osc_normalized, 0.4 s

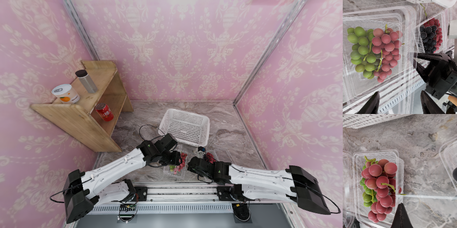R 142 -49 70, 43 40 -81, -17 -84 -51, 0. L 136 39 151, 2 -52 -86, -19 -84 51, 59. Camera -53 66 798, 63 0 -77, 0 -100 0

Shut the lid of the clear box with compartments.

[-0.001, 0.007, -0.008, -0.002, 0.008, 0.001, 1.00, -0.033, -0.142, -0.282, 0.100, -0.069, 0.027, -0.02]
